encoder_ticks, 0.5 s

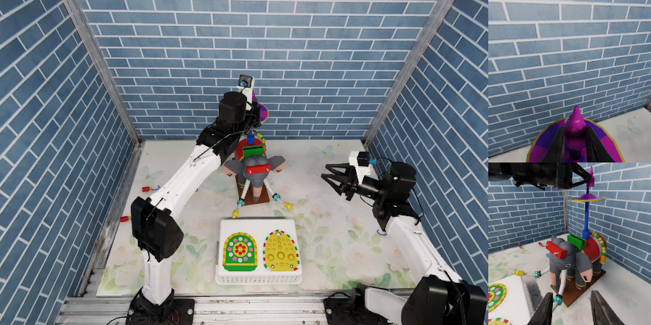R joints -10 68 46 13 -70 -9, 325 -206 301, 51 86 -6, 86 -51 0, 37. L joints -31 112 117 -12 -12 -2, 524 29 414, 94 -32 -13, -32 -95 0, 21. Camera -123 63 882, 64 -2 -77, -1 -100 1
1935,2823,2567,2193,1251,1951,37,1697,3318,3378,1906,1907,2026,21

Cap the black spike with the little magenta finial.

1935,2823,2567,2193,1251,1951,37,1693,3303,3366,1903,1903,2024,15
